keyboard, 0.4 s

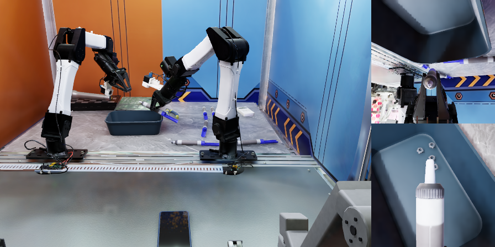R -135 374 1238, -61 74 27, 41 1 91, 18. L -258 306 1299, 65 70 -31, 41 2 91, 24. Camera 491, 0 34 94, 100 0 0

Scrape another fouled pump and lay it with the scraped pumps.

R> r2 x18 L> a2 f2 w1 j1 x24
